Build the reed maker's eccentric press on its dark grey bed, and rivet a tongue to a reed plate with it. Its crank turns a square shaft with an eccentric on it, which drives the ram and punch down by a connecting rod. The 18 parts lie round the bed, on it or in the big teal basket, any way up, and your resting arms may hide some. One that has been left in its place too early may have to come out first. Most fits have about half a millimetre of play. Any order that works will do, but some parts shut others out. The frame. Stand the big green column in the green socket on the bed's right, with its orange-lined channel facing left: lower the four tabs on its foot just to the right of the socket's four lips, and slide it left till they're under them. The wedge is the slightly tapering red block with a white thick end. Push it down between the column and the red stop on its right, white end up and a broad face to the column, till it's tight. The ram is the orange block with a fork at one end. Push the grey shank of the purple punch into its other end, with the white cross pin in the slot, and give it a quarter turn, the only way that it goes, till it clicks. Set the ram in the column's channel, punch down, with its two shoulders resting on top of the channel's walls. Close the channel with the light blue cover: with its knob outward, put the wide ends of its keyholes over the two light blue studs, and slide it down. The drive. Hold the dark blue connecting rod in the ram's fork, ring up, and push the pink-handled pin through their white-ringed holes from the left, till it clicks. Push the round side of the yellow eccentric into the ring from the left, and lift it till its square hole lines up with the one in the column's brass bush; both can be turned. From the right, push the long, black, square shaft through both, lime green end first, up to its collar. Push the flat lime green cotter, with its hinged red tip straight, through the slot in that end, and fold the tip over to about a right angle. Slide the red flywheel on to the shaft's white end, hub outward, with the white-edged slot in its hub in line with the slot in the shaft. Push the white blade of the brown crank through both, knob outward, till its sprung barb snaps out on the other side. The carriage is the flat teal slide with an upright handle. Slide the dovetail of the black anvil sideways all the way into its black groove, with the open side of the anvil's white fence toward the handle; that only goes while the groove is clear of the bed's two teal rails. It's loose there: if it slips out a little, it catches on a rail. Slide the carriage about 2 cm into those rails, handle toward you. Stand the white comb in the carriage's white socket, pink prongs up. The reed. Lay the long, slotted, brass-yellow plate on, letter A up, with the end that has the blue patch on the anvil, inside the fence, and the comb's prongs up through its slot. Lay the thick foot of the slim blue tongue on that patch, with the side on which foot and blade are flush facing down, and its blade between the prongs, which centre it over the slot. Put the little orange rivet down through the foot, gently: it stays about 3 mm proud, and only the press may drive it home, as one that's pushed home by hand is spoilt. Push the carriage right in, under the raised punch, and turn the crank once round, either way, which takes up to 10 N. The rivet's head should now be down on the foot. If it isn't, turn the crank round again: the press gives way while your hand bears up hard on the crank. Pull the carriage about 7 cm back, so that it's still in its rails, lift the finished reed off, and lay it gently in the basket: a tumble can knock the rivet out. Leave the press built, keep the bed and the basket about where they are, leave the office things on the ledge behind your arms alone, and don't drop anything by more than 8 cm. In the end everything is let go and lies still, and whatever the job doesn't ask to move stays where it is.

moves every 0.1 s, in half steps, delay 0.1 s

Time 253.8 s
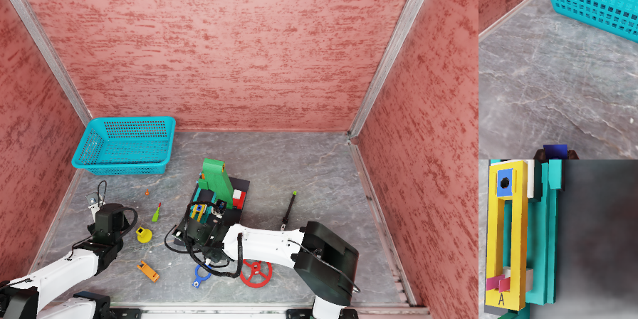C551 R476701340476584550591537481044 L398700356456551574586500551015

R477450515493478558500 L577482504498522501500
R476448518495478558500 L579474510503522501500
R467444515499480549500 L550476507504512499500
R464440514501480549500 L552478509504512499500
R467438515501478552500 L558480512503514501500
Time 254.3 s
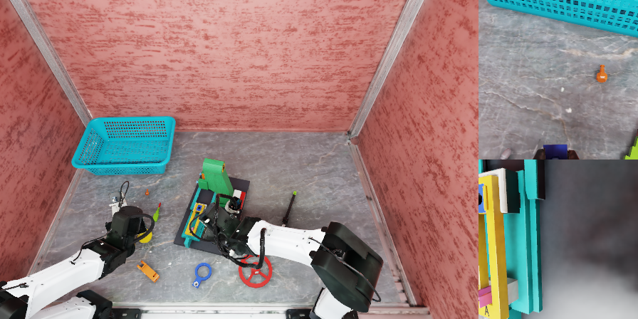C551 R480703342460582541584551479044 L412698357470552580594501535015

R479440516500478555500 L576476517506520501500
R477438515502482547500 L559480514503516501500
R468432514506480549500 L557484513503514501500
R468430514505478552500 L564480517504516499500
R477432515503478555500 L584482521503522501500
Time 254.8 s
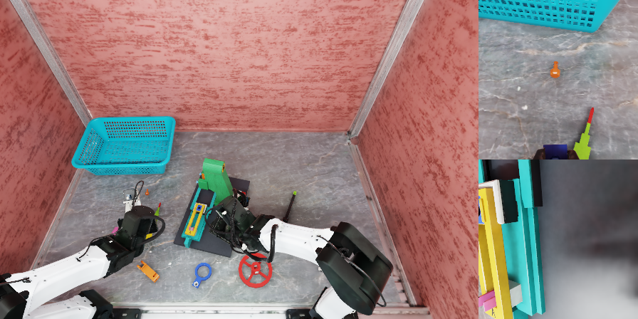C551 R483704344446577534575562477044 L425696359482552583598501521015

R478432517508480548500 L564482517504516499500
R470426513509478549500 L565480519506518498500
R470422513510476551500 L574480521506522498500
R476424514508478555500 L596480525505528497500
R482424517508478555500 L605478529505530497500
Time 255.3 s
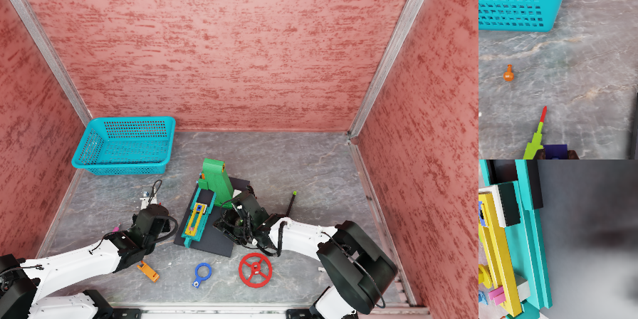C551 R487704347434569528564572473044 L439696361493553585600503507015

R479426512508476555500 L605478529507530496500
R479426512506476556500 L604480527507530496500
R481434510506478553500 L601482526506530494500
R483442507506478549500 L594482526506528494500
R483442504507478543500 L584482526507524493500
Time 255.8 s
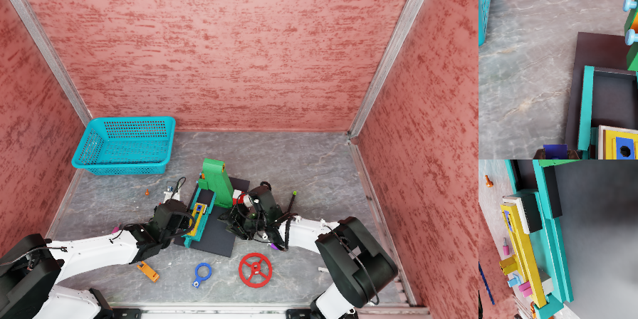C551 R489702350420556522549582470044 L456695365508553584599502489015

R483440504509480539500 L574484521506520494500
R482440502512482536500 L559486516507516496500
R483444499514484529500 L547494512507512496500
R482448498514484524500 L535502510507508496500
R483450499516486521500 L530506509504506495500
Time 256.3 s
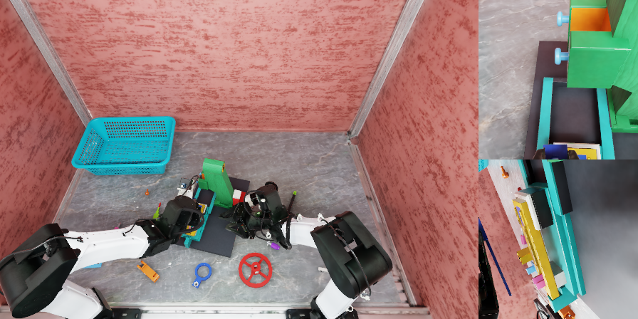C551 R489700350414547519541586469044 L464695367515552584598502481015

R486452500515488519500 L527506508504506495500
R487454502514488517500 L524504508504506495500
R488460501513490516500 L524506508505506497500
R491466501512492511500 L523510506505506497500
R491474501510494508500 L519506504503504498500
